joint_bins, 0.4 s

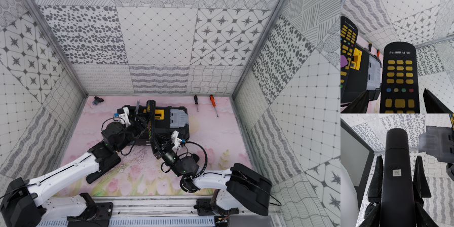R joints 58 80 24 77 15 91, 239 -2 296, 70 64 32, 15 31 -94, 46. L joints -44 72 50 18 -5 -69, 327 23 314, 77 -62 -10, -13 -31 94, 73. Camera -86 -51 896, 60 -4 -80, -3 -100 2

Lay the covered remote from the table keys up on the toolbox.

128 129 128 129 128 128 82 128 130 129 129 128 128 205
